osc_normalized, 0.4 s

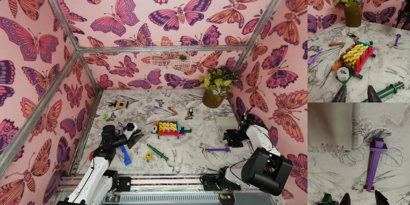R 204 -371 88, 12 15 -98, -99 -6 -13, 31. L 225 146 181, 48 -83 -28, -87 -50 1, 32. Camera -120 61 885, 63 1 -78, -1 -100 -2

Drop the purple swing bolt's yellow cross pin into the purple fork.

[-0.009, -0.025, -0.065, -0.040, 0.038, -0.029, 0.33, 0.000, 0.000, 0.000, 0.000, 0.000, 0.000, 0.35]
